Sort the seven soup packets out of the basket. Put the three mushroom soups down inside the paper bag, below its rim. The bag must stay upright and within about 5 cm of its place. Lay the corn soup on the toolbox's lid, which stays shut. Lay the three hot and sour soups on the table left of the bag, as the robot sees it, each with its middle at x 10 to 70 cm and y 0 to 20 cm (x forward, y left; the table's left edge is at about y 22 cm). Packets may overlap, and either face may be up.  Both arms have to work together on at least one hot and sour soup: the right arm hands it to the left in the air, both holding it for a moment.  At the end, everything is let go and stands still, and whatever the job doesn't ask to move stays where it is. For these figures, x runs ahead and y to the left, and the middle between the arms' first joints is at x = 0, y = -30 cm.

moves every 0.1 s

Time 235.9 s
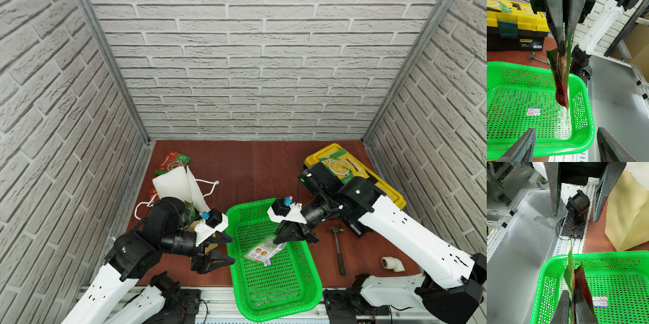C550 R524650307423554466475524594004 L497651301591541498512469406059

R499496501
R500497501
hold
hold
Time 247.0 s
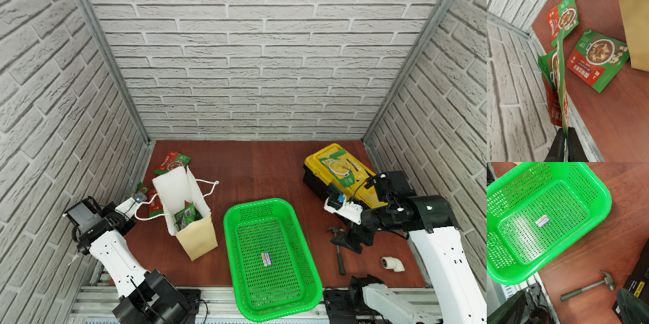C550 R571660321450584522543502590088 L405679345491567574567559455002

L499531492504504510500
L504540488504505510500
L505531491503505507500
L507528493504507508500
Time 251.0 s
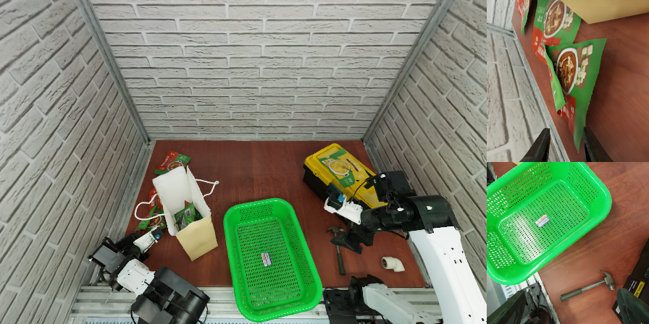C550 R571660321450584522543502590088 L407706333484561578550573453033

L502456486499503500538
L505448490499504499534
L506450494498504498537
L508458494498503497521
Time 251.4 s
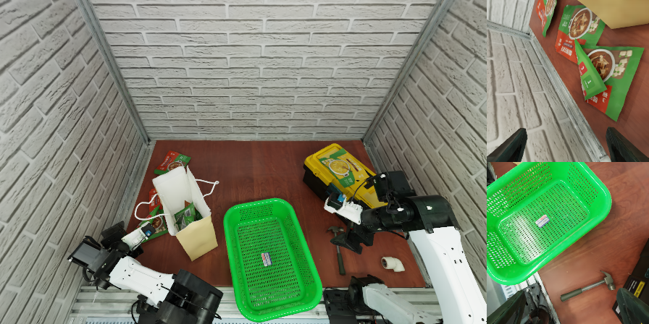C550 R571660321450584522543502590088 L405690331483559579547575454082

L509479495498502496511
L508492496498501496500
L506499497498501498500
L503497498
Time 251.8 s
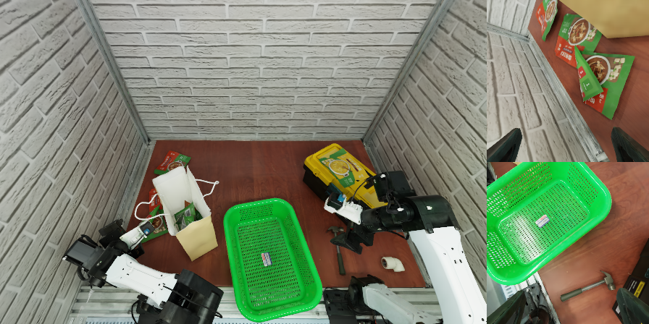C550 R571660321450584522543502590088 L408687330486561578550572452088

L501495499
L499494500
L498494500
L498495500
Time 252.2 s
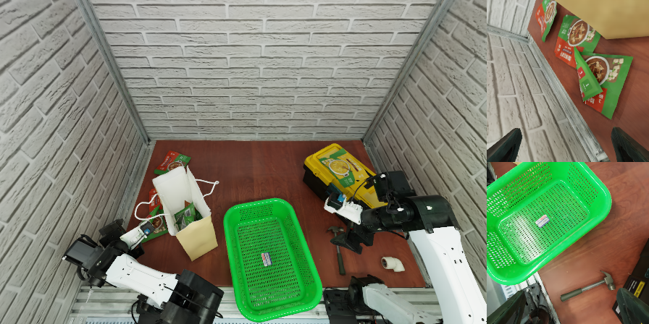C550 R571660321450584522543502590088 L408686329486562578549572452088

L499497500
hold
hold
hold
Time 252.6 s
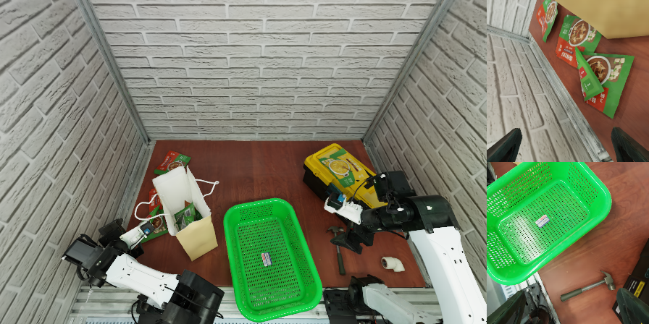C550 R571660321450584522543502590088 L408686329486561578549573451088

hold
hold
hold
hold
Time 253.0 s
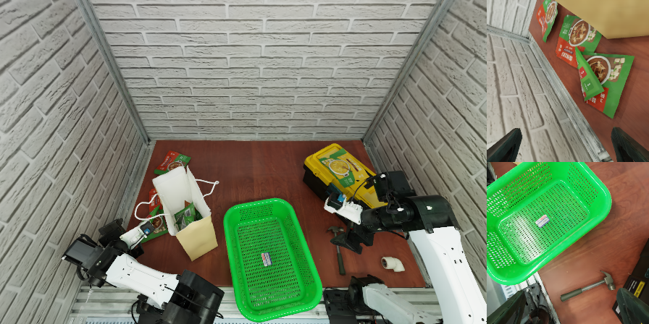C550 R571660321450584522543502590088 L408686329486561578549573451088

hold
hold
hold
hold
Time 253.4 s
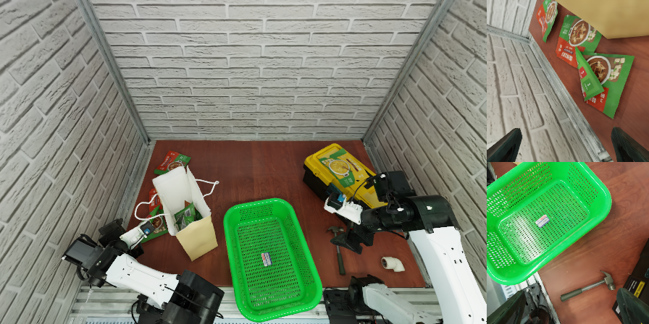C550 R571660321450584522543502590088 L408686329486561578549573452088

hold
hold
hold
hold
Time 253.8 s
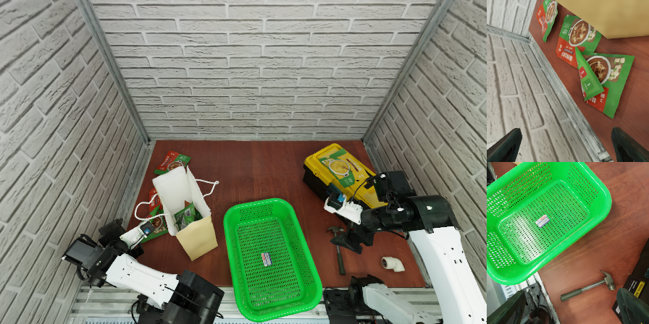C550 R571660321450584522543502590088 L408686329486561578549573451088

done
